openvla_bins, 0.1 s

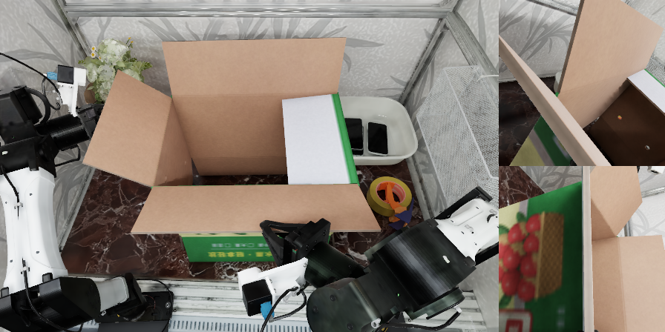R 29 98 472, -68 -37 63, -3 -85 -52, 5. L -262 -117 632, 78 -43 45, 58 24 -78, 0. Camera 878, -3 -56 -83

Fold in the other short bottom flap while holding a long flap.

128 128 128 128 128 128 0 138 125 125 123 121 132 1
